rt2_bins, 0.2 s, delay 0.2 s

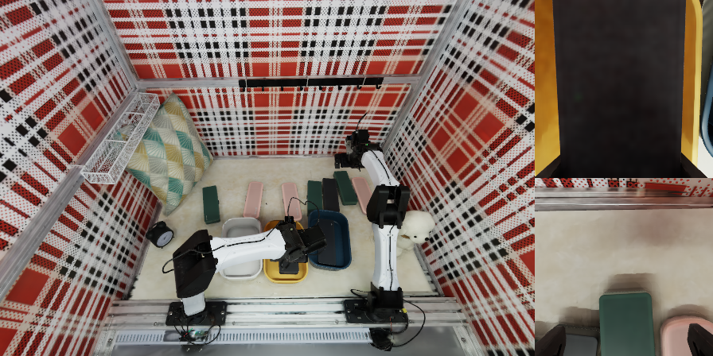R 605 -326 108, 52 -1 -86, 0 -100 1, 87. L 173 -16 107, 31 -2 -95, -4 -100 1, 68. Camera -118 54 888, 64 0 -77, -1 -100 -1

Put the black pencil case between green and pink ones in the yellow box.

0 128 127 128 129 128 127 0 128 128 128 128 129 128 103
